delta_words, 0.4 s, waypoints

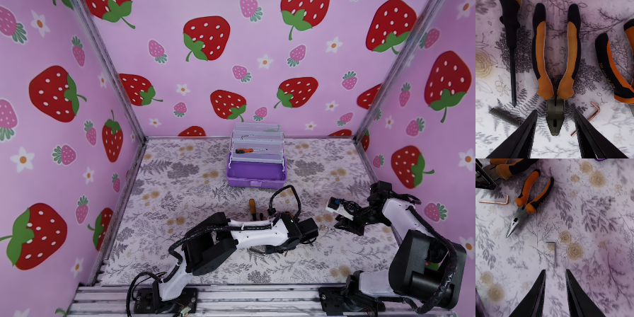R 372 810 356, -42 88 20, 42 0 91, 29. L 135 858 297, -4 97 26, 98 -1 18, 53. Camera 880, 0 77 64, 100 1 0

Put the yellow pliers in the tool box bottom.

R right 0 close 1 L right 1 down 6 away 7 tipaway 0 open 1
